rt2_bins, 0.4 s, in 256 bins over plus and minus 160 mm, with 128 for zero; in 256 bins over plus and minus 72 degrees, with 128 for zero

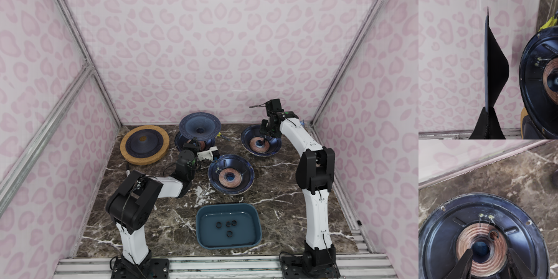R 574 -249 124, 50 -9 -86, -30 -95 -8, 37. L 470 115 194, 99 -13 -6, -6 0 -100, 2. Camera -118 65 906, 64 -1 -77, -2 -100 0

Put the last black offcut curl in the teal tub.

0 130 127 107 128 128 124 144 128 128 128 128 128 128 251
